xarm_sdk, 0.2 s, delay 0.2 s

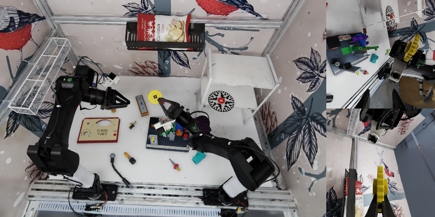R 317 6 331, 47 79 40, -49 -14 86, 8. L 301 152 326, 10 -87 -48, -19 -49 85, 29. Camera -108 -19 932, 54 2 -84, 4 -100 0
right.set_servo_cartesian([317.2, 5.9, 330.7, 65.2, 19.0, 140.7])
right.set_gripper_position(71)
left.set_servo_cartesian([300.7, 151.7, 325.8, 119.7, -12.5, -0.6])
left.set_gripper_position(263)

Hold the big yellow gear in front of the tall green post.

right.set_servo_cartesian([311.6, 9.1, 343.2, 62.4, 19.2, 142.0])
right.set_gripper_position(0)
left.set_servo_cartesian([316.5, 129.4, 365.2, 107.9, -26.3, -6.1])
left.set_gripper_position(254)
